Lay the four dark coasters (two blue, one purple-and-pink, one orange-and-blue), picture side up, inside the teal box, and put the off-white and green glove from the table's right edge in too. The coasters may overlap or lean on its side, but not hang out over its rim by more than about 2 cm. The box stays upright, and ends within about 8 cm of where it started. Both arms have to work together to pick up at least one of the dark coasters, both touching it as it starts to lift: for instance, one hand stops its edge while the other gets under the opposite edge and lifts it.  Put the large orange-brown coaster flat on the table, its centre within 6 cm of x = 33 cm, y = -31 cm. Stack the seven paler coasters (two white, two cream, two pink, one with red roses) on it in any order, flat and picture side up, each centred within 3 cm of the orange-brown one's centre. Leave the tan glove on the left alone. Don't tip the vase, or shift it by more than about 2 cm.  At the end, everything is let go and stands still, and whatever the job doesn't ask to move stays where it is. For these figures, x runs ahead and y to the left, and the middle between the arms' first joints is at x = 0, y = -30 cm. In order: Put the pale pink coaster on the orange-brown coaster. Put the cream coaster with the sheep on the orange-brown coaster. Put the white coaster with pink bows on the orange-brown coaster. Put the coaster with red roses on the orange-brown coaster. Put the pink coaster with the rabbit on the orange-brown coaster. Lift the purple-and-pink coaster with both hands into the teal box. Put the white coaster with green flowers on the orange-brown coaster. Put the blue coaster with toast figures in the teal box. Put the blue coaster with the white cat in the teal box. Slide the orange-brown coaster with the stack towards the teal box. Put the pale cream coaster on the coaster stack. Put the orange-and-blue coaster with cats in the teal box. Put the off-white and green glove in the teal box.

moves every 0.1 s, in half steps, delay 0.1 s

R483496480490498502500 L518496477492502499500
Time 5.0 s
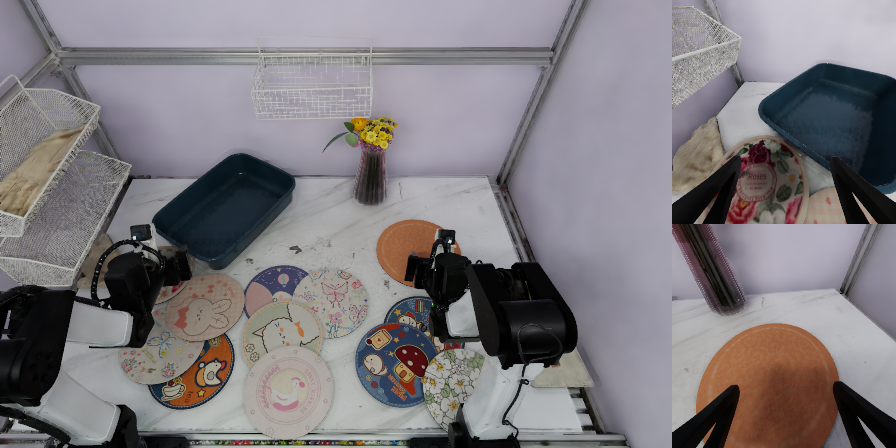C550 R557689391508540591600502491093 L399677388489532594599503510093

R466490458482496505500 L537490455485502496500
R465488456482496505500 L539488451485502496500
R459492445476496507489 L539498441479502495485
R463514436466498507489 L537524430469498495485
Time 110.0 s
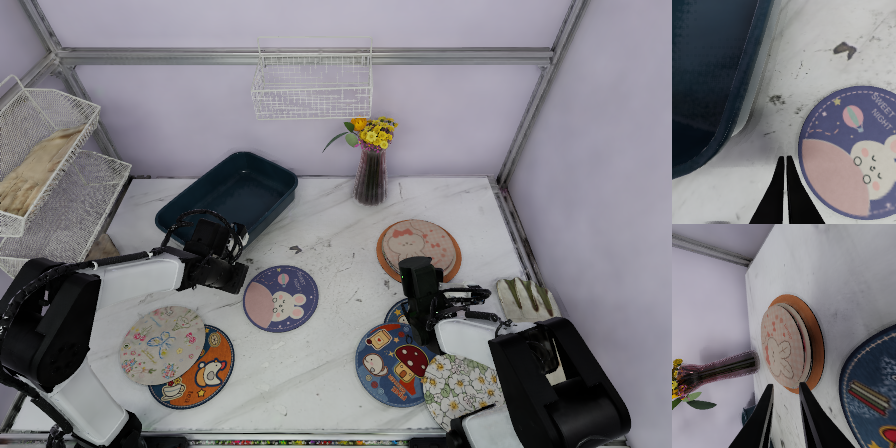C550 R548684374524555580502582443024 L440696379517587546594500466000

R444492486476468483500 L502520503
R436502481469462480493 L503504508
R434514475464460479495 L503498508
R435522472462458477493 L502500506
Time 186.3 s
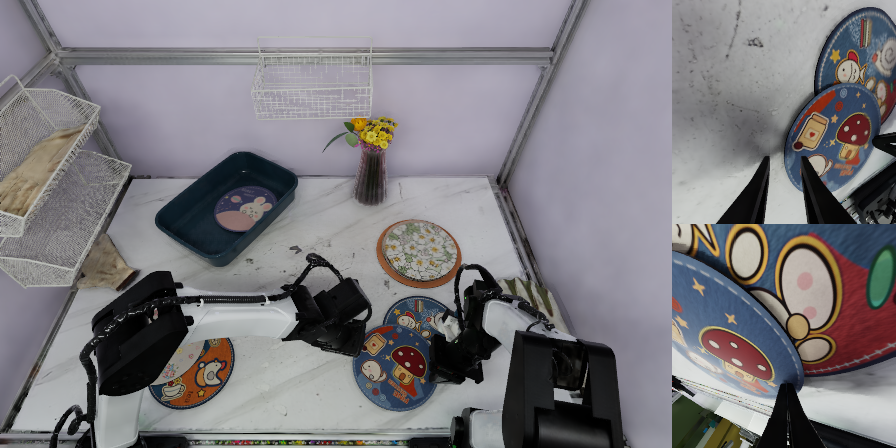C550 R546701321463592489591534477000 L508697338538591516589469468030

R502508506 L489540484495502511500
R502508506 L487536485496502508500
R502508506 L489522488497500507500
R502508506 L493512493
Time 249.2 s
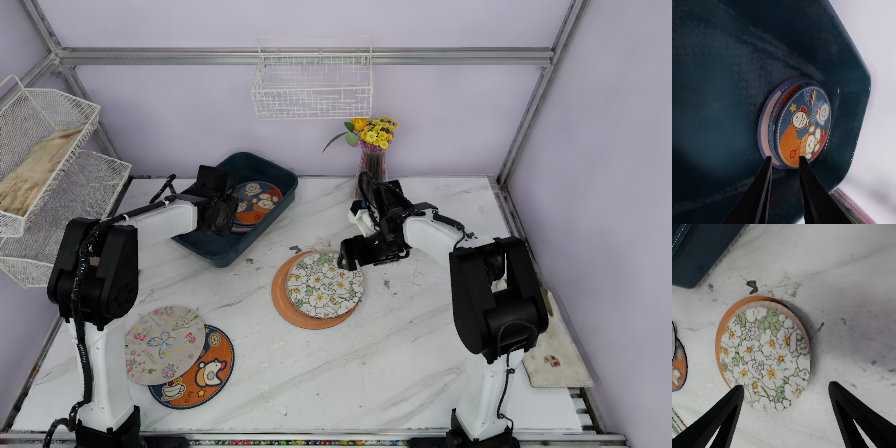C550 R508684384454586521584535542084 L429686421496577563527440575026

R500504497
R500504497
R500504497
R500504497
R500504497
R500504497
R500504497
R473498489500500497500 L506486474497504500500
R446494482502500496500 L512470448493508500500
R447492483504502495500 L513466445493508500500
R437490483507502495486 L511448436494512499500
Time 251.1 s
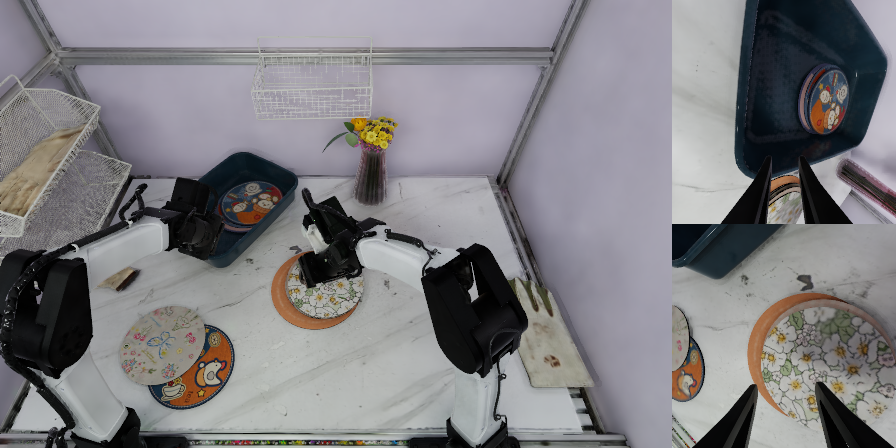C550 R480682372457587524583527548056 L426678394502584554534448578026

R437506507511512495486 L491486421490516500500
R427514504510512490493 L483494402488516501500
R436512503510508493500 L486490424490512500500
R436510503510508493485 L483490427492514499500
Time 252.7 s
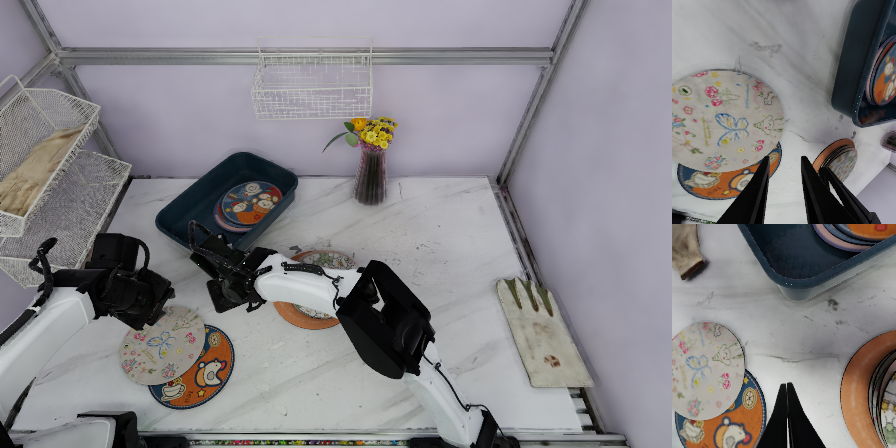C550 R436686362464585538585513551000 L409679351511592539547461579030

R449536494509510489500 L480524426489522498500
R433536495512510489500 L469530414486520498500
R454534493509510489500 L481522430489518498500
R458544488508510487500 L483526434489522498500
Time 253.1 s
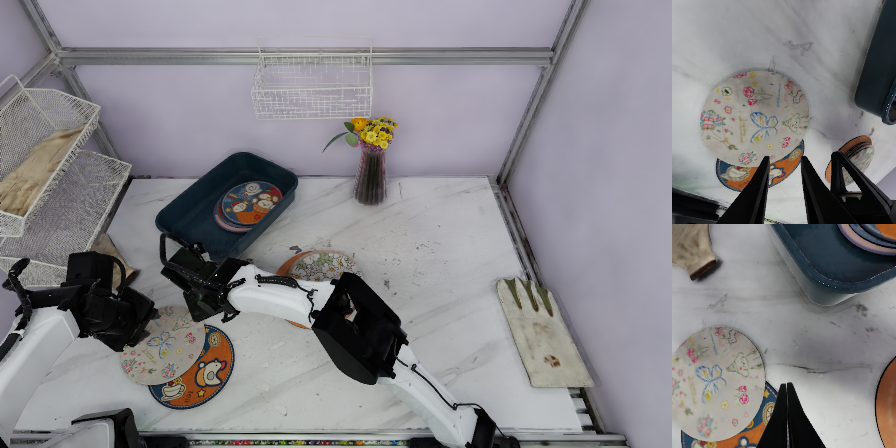C550 R425688360465584541585510551000 L402683341512593534549465579030

R459550490510510486500 L479532434489524498500
R445556494512510486500 L467542425488522496500
R463554492511508488500 L483530441491522497500
R490544492508508487500 L486534451492526496500
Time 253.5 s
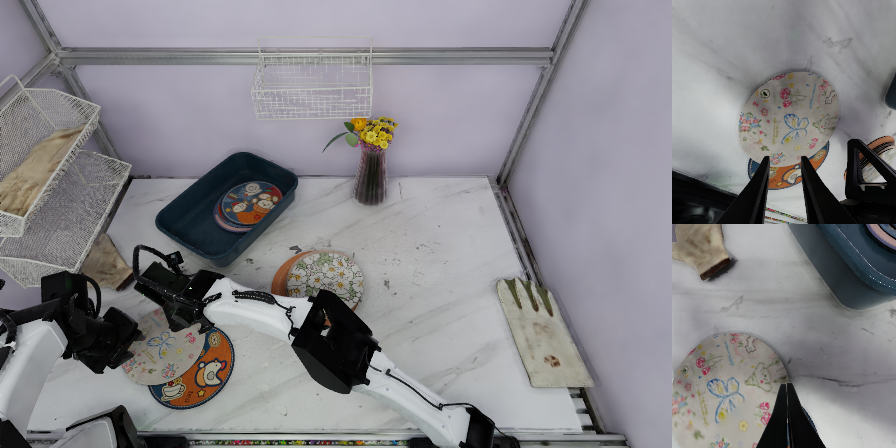C550 R415693358466583544586508551000 L395689331514595528552469580030

R514530500505510487500 L484536460495526496500
R512516511506510491500 L477542460492520496500
R509514513505510494500 L483536468495520496500
R509520513505508494500 L486526480499520498500
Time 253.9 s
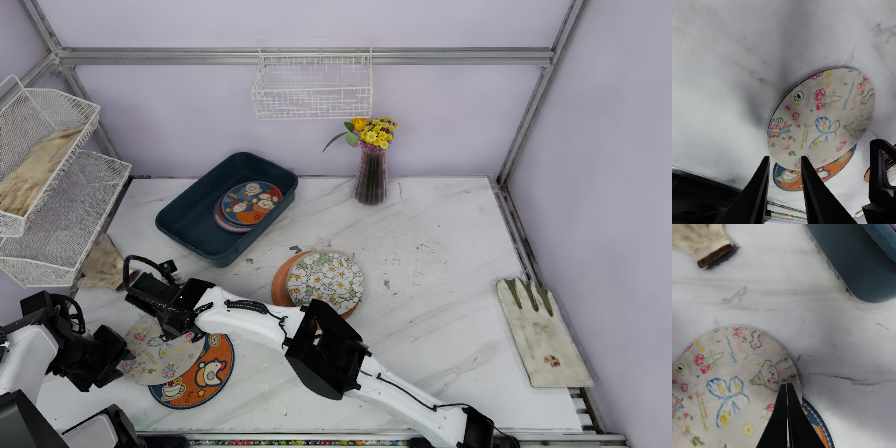C550 R415693356469584544586505551000 L391695325517596522556473578030

R512532514505508494500 L502522486502518499500
R512536514504506495500 L514518488503514498500
R508528511503504498500 L518512490502510496500
R503522508 L514510495503506498500
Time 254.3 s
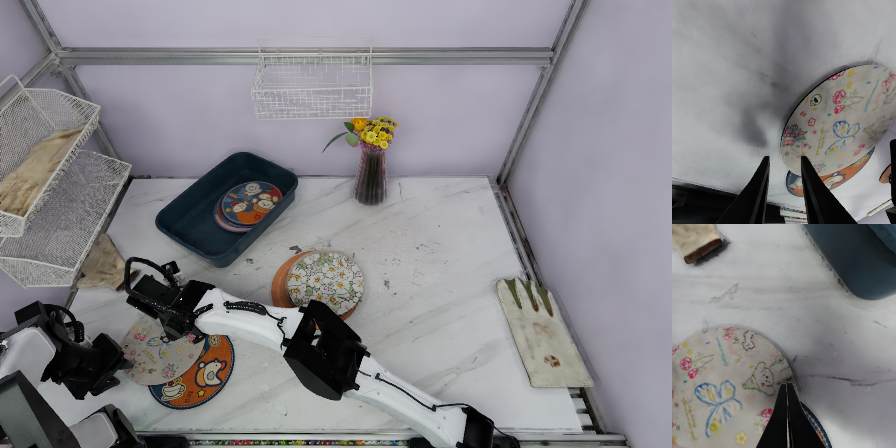C550 R417697356472585545587502549000 L390698323518596520561473575030

R497516507 L510508500503504498500
R497516507 L512510499503504498500
R497514507 L512512499
R497518507 L512514499502504496500
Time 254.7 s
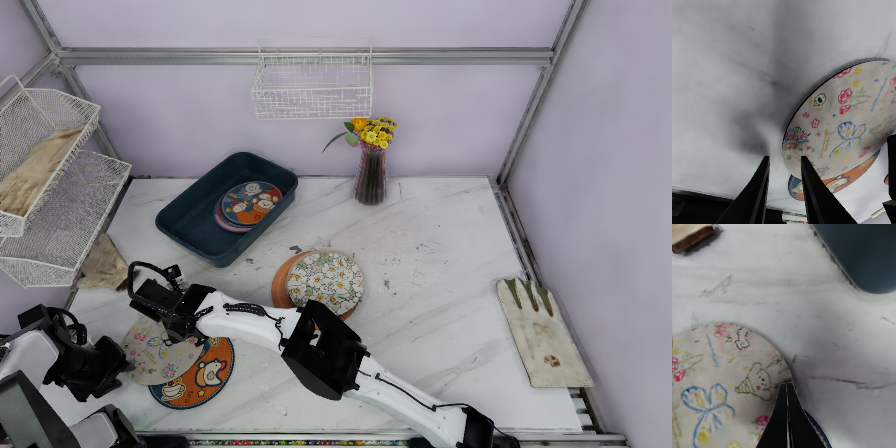C550 R417700357472585545587502549000 L390700323517596521561473574030

R497516507 L512514499501504494500
R499514506 L512508499501504494500
R501514504 L510504500
R502514503 L512504496
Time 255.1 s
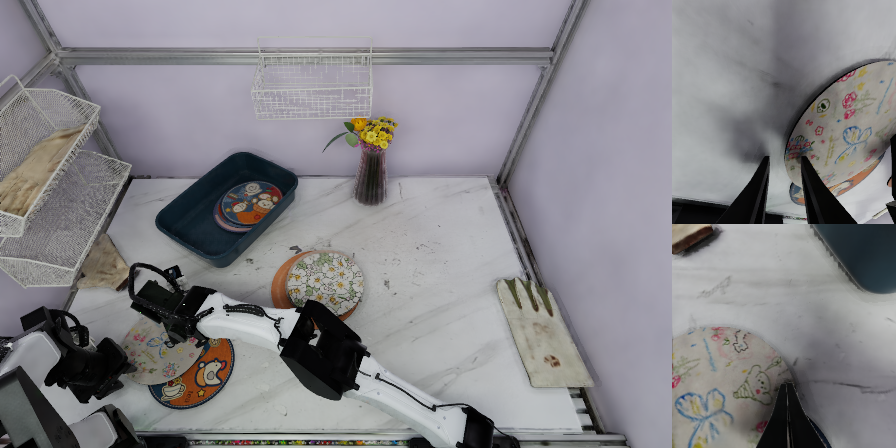C550 R416700357471584546587502549000 L390701323517596521561473574030

R504514502 L512504496
R504514502 L512504496
R504514502 L512504496
R504512499 L512504496
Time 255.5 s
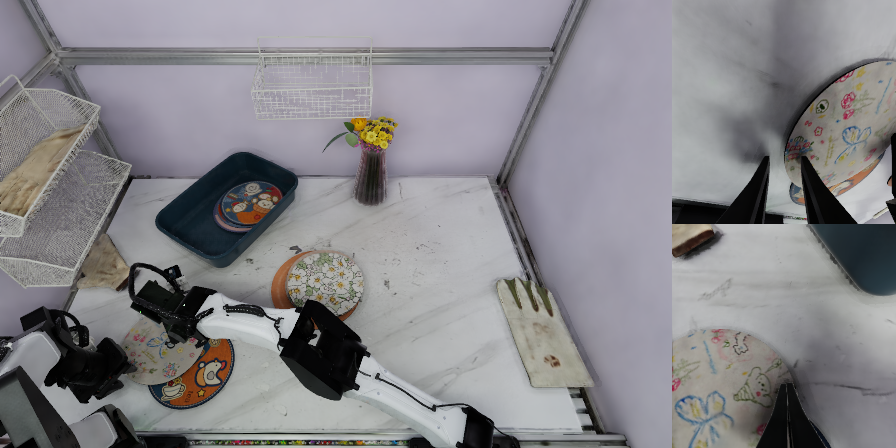C550 R416700358471583547587503549000 L390701324517596521562472574030

R506512498 L509504496
R506512498 L509504496
R506512498 L508504494
R506512498 L508504494
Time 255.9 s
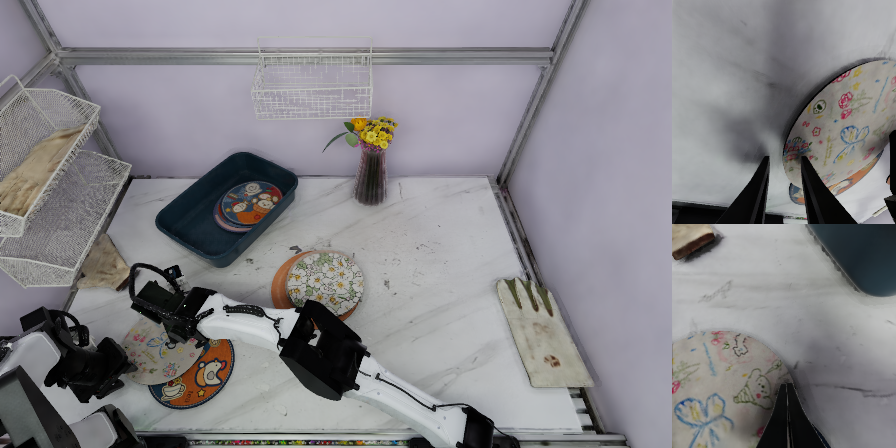C550 R416700358471583548587503549000 L391701324518596522562472573030

R506512498 L508504494
R506512498 L508504494
R511516495497500495500 L502498499498498497500
R514520492495500493500 L493490505498494497500
R514520492495500493500 L501490512
R514520492495500493500 L507490520
R514520492495500493500 L512492524
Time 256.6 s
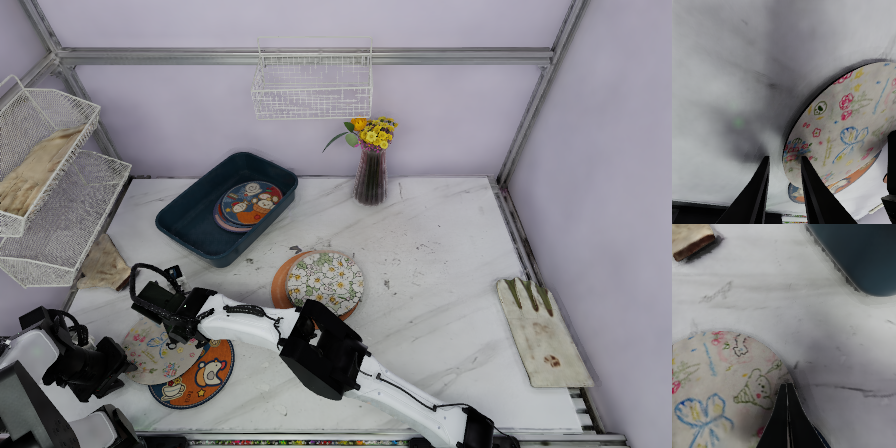C550 R416700358470582548587503548000 L391701324519596521560471574030

R514520492494500492500 L512490528
R514520492494500492500 L514490527501498502500
R514520492494498492500 L514492524501500502500
R510518493495498493500 L520490525503504498500
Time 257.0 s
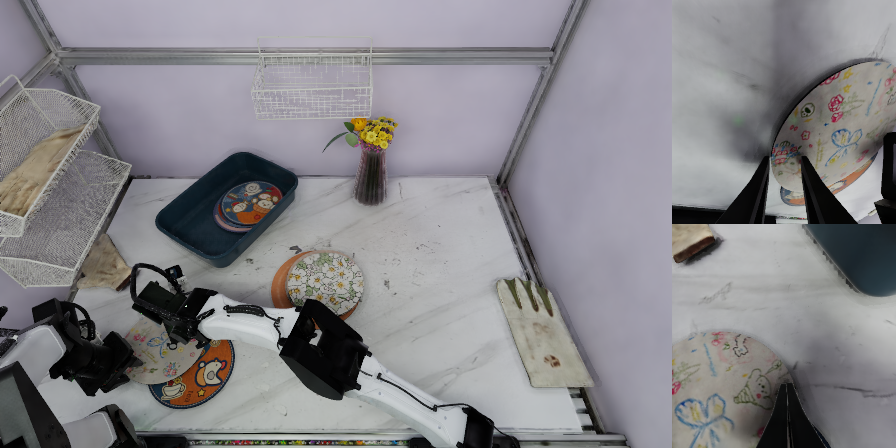C550 R416700358470582549588503548000 L393701327518596520561473574031

R509518491495498493500 L524488527507508493500
R508518490493498493500 L527482525516510484500
R506516488494496495500 L529476524524510478500
R502514486494496495500 L528466522533508470500
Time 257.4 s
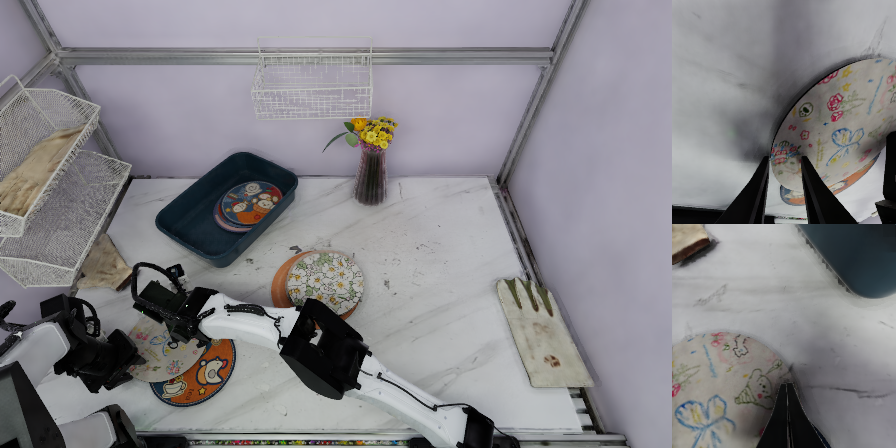C550 R417700359472582549588502547000 L394701328520596520563471572031

R500512486495496496500 L524460520539506465500
R498510487494496499500 L525450522544508465500
R495508486494496499500 L525446522546510465500
R492504486496496501500 L525442522548510467500
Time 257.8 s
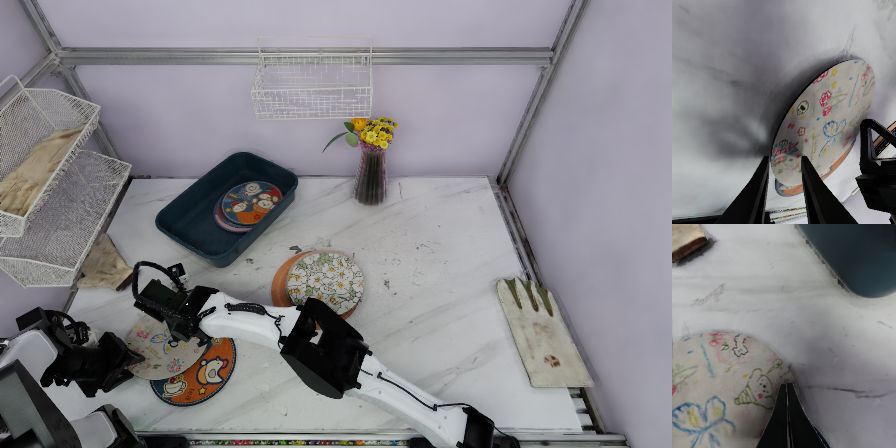C550 R417700359472582549588502547000 L395698328532588534556453568031

R490502482496494501500 L523438523550510467500
R490502482496494501500 L523436523549508466500
R489502481494494502500 L524432524549508466500
R489500481494494502500 L519426528549504466500
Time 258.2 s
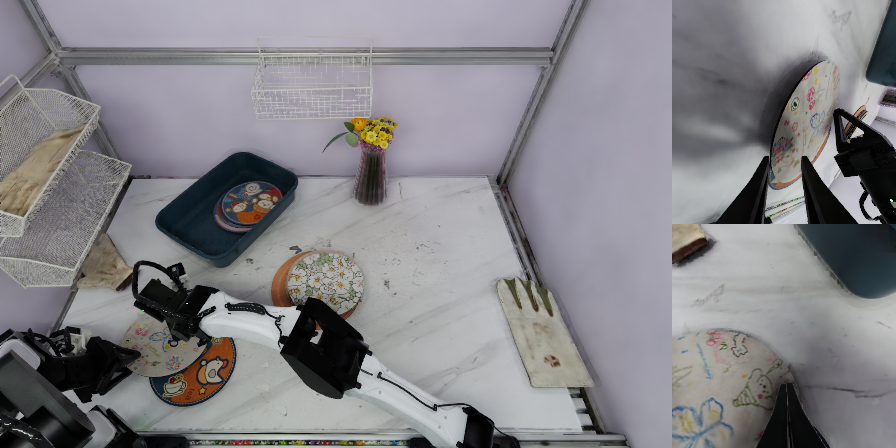C550 R417700359472582549588502547000 L395693329544576549548435558031

R489500481494494502500 L515422531550502467500
R487500482496494501500 L511430534543498467495
R489500481496494501500 L512438538539496468495
R489500481496494501500 L524446537533498474494
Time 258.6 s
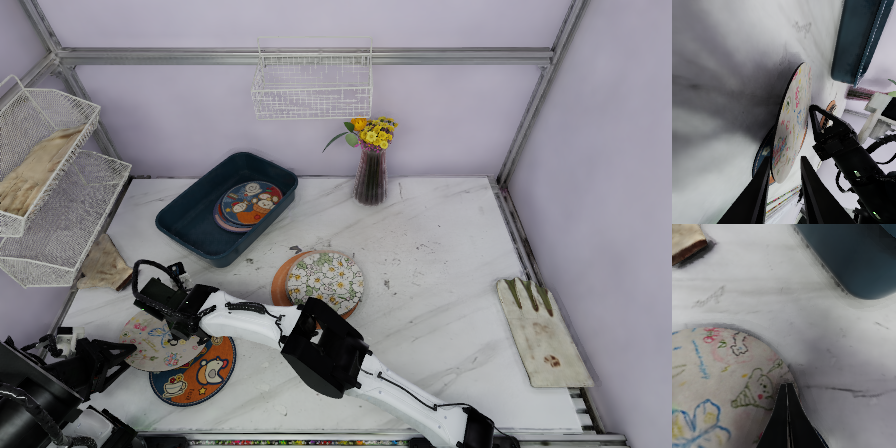C550 R418699359472583549588502547000 L396688332552560561537420547027

R488500479496494501500 L527456532526502484500
R488502479494494502500 L522468521518504490487
R486502480497494502500 L516478513511502492488
R486504480497494502500 L509486506508500490483
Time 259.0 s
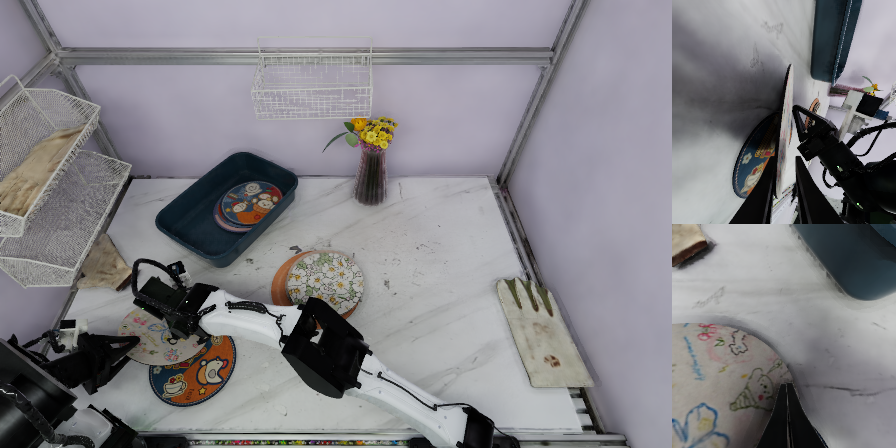C550 R418699359472583549588502547000 L398685334555553565535415540013

R486504480497494502500 L508490501505498489488
R491484491498496504500 L513486498504500488500
R497466502500498503500 L516488491499502491500
R510446518 L522472487498504487500
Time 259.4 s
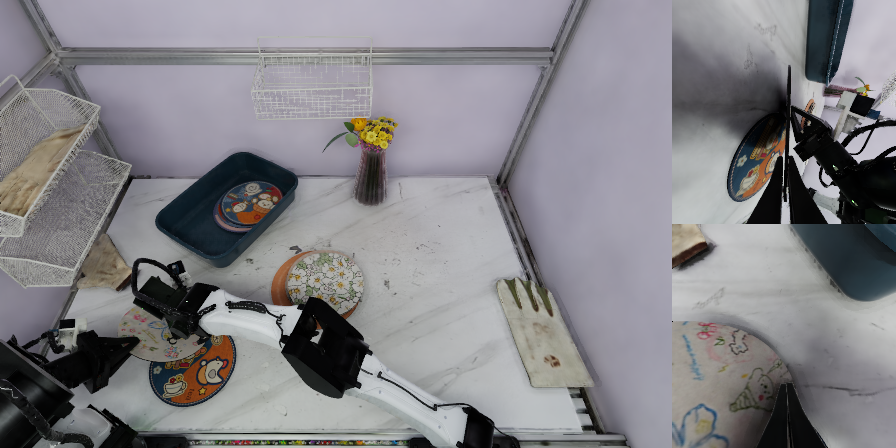C550 R418699360472583549588502547000 L398684335556549567533413537003

R521430530 L526462482497504482500
R521420541505498507500 L528456481496504481499
R528386554506500508500 L506430491502502486499
R527348564511500512500 L482404503510496493499
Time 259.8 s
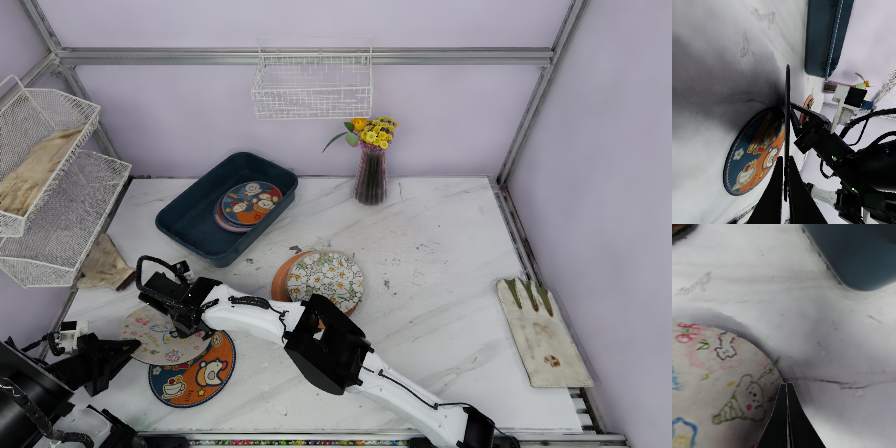C550 R423700360477588542588499548000 L400682332559549564530413538003

R510344556514500517500 L480414507512496496499
R488348545519500523500 L495440503508496494499
R479366529522498524500 L514464500504500488499
R477384526520500522500 L513472498502498489499
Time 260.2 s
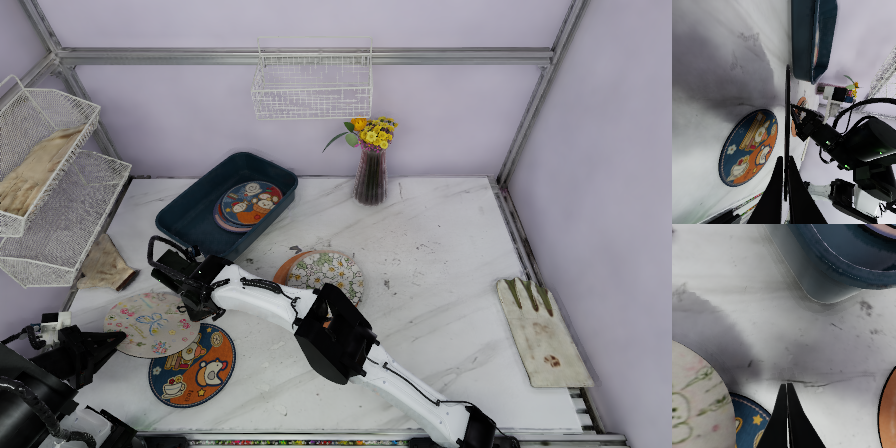C550 R428695365480589540588499547000 L397674333558547567531412535002

R476388524520500522500 L508474501504498492499
R474388526520500522500 L507476503503498493499
R474392526519500523500 L504478502
R479408522517502520500 L502484503
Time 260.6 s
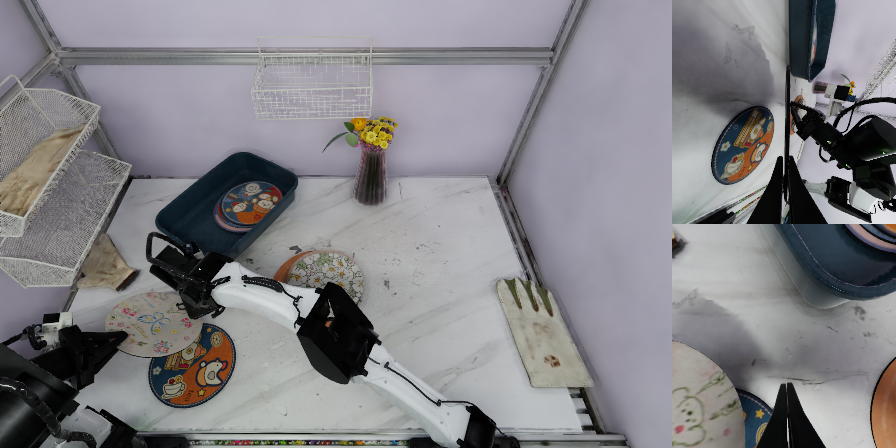C550 R426688366476587542587501548000 L398672333558545567529411535002

R487440516514502512500 L501490502
R494478512509502506500
R499510506
R503522500
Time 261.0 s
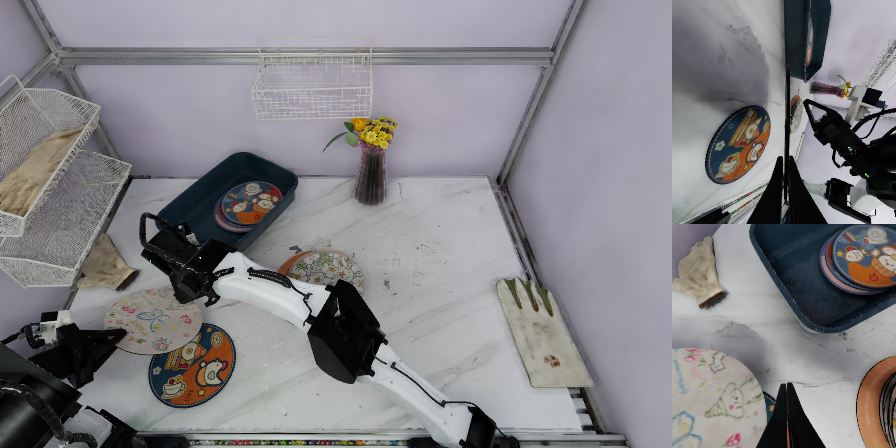C550 R424678368469582549588504548000 L398671333559544568528410534002

R505522497
R505520497
R503514498
R500508497
